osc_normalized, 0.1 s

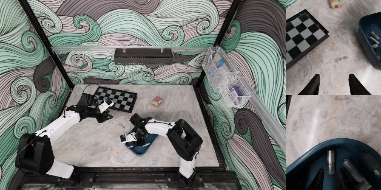R 198 -12 39, -15 40 -90, 97 24 -5, 27. L 345 145 161, 37 -58 -72, -83 -55 1, 49. Camera -131 -64 909, 65 -1 -76, 0 -100 1

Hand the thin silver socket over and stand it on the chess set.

[-0.001, 0.000, -0.021, 0.000, 0.000, 0.000, 0.46, 0.001, 0.000, 0.003, 0.000, 0.000, 0.000, -0.09]
